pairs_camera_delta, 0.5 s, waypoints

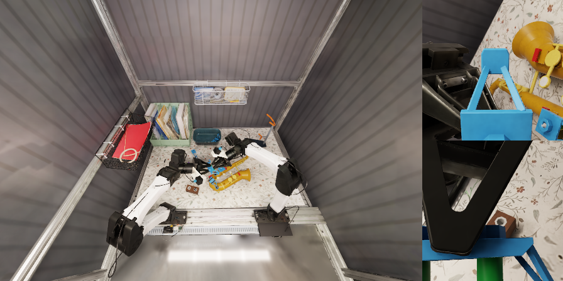R 20 148 753, -81 57 13, -33 -63 70, 20. L -19 158 717, 93 7 35, -21 90 38, 31. Camera 897, -1 -63 -77

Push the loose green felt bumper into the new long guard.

R: position x=+29 y=+5 z=-2 rotation rx=+0.0 ry=-0.4 rz=+0.0 grip=-1 | L: position x=+0 y=+0 z=+0 grip=-31
